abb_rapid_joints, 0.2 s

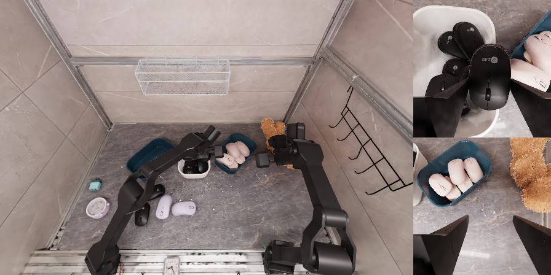R joints -10 82 74 -54 -7 -14, 343 -340 195, 47 5 -88, 11 -99 0, 65. L joints -44 137 126 -55 -13 -42, 433 -53 103, 45 -11 -89, -1 -99 12, 55. Camera -48 -56 803, 65 -1 -76, -1 -100 0
T_ROB_R: MoveAbsJ [-9.6,82.2,74.2,-54.5,-7.2,-13.8], vmax, fine, tool0;
T_ROB_R: g_MoveTo 65.2;
T_ROB_L: MoveAbsJ [-43.8,136.7,126.5,-55.4,-13.4,-41.9], vmax, fine, tool0;
T_ROB_L: g_MoveTo 54.7;

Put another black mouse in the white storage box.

T_ROB_R: g_MoveTo 66.5;
T_ROB_L: MoveAbsJ [-40.3,137.2,128.1,-58.0,-15.8,-54.6], vmax, fine, tool0;
T_ROB_L: g_MoveTo 43.7;
